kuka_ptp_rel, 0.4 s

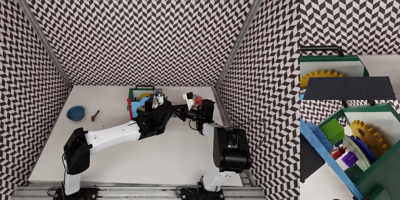R joints -5 97 45 37 -67 14, 396 -180 187, 45 89 -12, 76 -45 -48, 20. L joints -61 114 97 -8 -58 -22, 383 -90 273, 97 -2 -24, -2 -100 0, 74. Camera -109 -52 870, 64 0 -77, 0 -100 0

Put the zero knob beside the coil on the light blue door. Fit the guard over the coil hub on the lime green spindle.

R: GRIP(19.7)
L: PTP_REL {A1 0.29, A2 0.25, A3 -0.29, A4 -0.53, A5 0.41, A6 -0.31}
L: GRIP(33.3)
